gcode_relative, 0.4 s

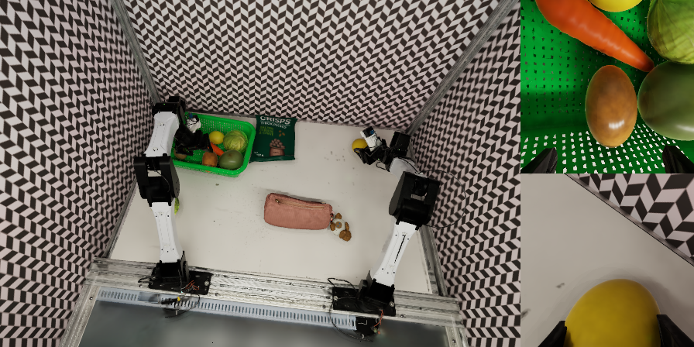R 600 -338 47, 70 43 -57, 62 -75 21, 59. L 454 317 111, 9 -33 -94, 5 -94 33, 79. Camera -129 42 978, 51 3 -86, 10 -99 2

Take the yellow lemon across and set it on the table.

T1 G91 G1 X-9.3 Y-3.0 Z16.6 A-0.2 B-0.1 C-0.1 S84.4
T2 G91 G1 X-2.9 Y-16.0 Z-42.6 A0.1 B0.4 C0.5 S63.6
